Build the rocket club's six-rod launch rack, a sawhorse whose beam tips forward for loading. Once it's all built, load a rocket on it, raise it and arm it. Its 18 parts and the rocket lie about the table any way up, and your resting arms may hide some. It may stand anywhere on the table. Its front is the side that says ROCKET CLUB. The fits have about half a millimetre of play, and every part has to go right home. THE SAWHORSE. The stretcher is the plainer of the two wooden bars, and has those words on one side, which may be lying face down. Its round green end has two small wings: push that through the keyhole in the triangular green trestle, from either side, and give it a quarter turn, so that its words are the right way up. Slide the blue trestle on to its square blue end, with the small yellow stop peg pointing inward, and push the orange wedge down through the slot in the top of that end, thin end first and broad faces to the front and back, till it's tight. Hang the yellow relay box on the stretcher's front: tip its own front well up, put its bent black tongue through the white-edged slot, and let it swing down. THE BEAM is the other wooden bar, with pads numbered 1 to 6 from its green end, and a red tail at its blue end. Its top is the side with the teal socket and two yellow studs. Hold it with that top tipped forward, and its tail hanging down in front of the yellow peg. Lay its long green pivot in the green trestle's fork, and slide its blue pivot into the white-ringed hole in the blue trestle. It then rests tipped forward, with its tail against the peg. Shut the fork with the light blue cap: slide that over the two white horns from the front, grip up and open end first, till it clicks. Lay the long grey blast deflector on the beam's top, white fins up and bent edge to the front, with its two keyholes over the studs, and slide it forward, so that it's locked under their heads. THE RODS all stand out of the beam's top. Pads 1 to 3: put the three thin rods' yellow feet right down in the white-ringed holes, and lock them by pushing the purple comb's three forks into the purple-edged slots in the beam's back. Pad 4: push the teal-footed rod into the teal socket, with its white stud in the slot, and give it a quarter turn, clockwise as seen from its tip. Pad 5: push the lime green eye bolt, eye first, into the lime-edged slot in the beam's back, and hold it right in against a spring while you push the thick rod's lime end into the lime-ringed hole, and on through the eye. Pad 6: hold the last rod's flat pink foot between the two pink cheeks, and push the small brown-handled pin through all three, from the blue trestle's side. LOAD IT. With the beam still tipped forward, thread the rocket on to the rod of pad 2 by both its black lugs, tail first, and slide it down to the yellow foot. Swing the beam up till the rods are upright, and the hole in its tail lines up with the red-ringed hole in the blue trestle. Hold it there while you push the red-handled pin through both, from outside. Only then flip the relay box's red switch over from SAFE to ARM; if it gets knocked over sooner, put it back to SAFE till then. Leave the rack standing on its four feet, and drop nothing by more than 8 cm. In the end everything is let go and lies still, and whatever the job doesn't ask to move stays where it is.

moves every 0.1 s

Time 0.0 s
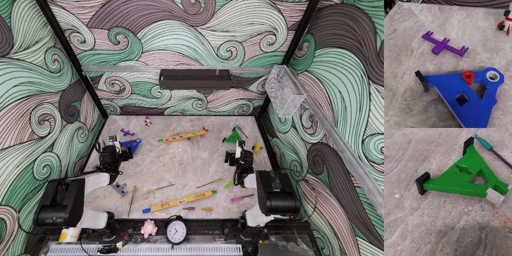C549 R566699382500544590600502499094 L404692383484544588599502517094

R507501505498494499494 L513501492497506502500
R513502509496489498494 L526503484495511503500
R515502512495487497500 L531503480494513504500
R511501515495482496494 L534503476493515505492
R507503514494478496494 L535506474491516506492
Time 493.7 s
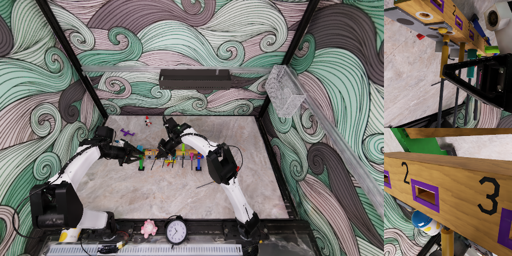C549 R456689365430566474571561465007 L441674359574563524546427550029

hold
hold
hold
hold
R501497496
R501495493501500501493
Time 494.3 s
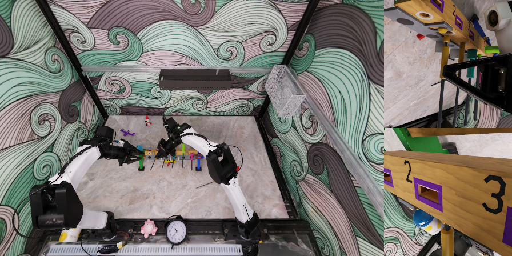C549 R456688365429565473570562465007 L441674359574563524546427550029

R501495493
R502494494
R502491498
R503492501
R503492502
R502493503
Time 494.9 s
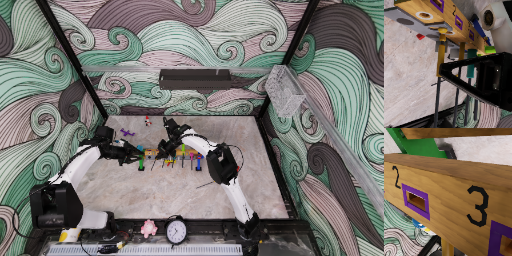C549 R456690364429565474570562464007 L441674359574563524546427550029

R501493501
R502494501
R502496500
R502497499
R502497500
R503497499
R502497500
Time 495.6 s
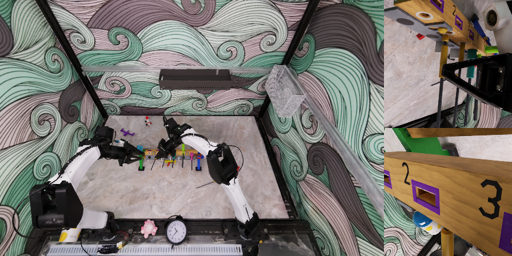C549 R456689365429565474570562465007 L441674359574563524546427550029

R502497500
R501497500
R500498500
R500498500
R500498500
hold
R500498500
hold
R500498500
hold
R500498500
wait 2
R500499501
R500499502
R500499503
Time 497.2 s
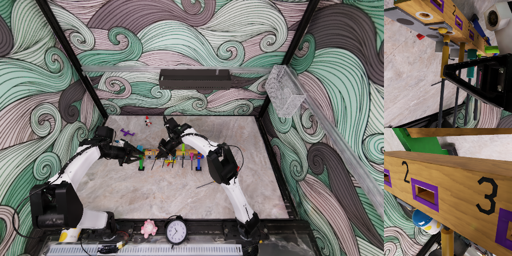C549 R456688365429565474570562465007 L441674359574563524546427550029

R500499503
R500500503
R501503502
R501504501
R501506501
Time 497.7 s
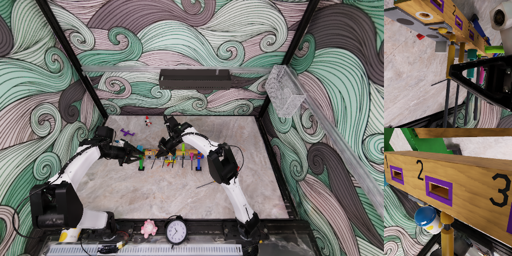C549 R456687366428565475569563466007 L441674359574563524546427550029

R500507502
R500507503
R500508504
R500511503
R500513501
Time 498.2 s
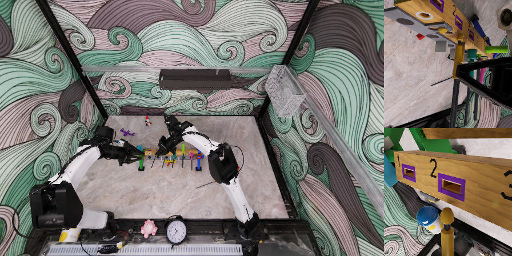C549 R457685367428564476569565467007 L441674359574563524546427550029

R500515500497500499493
R500515500497500498493
R500515500497500498493
R500515500498500498493
R500512500
R501508501
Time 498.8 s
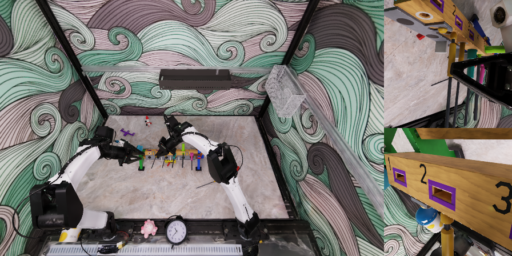C549 R456687366428564474569564466007 L441674359574563524546427550029

R501507502
R501507502
R501507502
R501506502
R501506502
R501505502
R501505502
R501505502
R501505502
R501504502
